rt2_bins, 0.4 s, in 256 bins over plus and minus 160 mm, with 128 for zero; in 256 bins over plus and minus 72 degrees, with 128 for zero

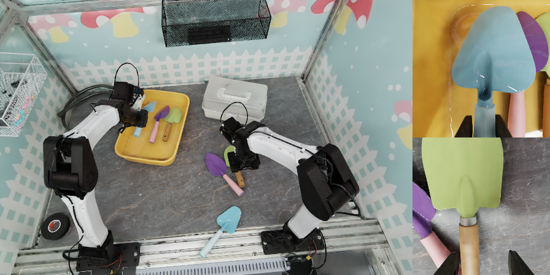R 252 -171 56, 3 -6 -100, 9 -99 6, 49. L 489 212 76, 43 -11 -90, -24 -97 1, 20. Camera -82 -26 845, 52 -2 -85, -8 -100 -2

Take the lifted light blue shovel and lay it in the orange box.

0 131 129 107 128 130 128 117 131 128 105 128 128 128 254
